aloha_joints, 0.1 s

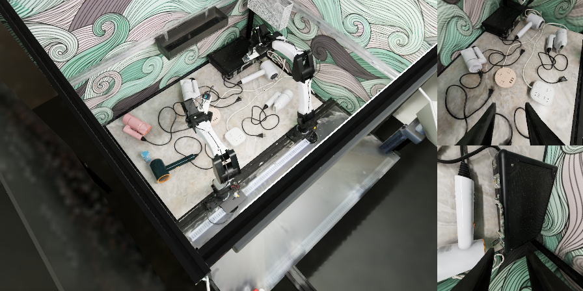R joints -8 119 107 -49 -5 -98, 512 -365 152, 50 1 -87, 87 1 50, 49. L joints -11 80 71 -46 34 39, 321 140 231, 35 -65 -68, -88 -47 0, 44. Camera -303 601 1401, 34 -30 -89, -64 -77 1
[-0.199, 1.398, 1.245, -0.809, 0.600, 0.680, 0.47, -0.142, 2.075, 1.865, -0.856, -0.080, -1.709, 0.53]

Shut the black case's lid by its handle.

done
